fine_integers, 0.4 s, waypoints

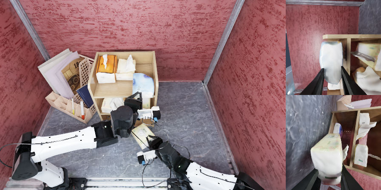R 207 -114 111, 75 55 -36, 29 22 93, 40. L 293 -67 372, 95 -30 -7, -7 0 -100, 39. Camera -139 -87 905, 64 1 -77, 1 -100 0
20696,-11369,11132,10064,20003,13698,3990,29291,-6687,37182,-11087,14845,-14065,3893

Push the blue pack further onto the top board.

20694,-11372,11125,10054,20005,13693,3372,29723,-6670,35314,-11083,15076,-13500,7834
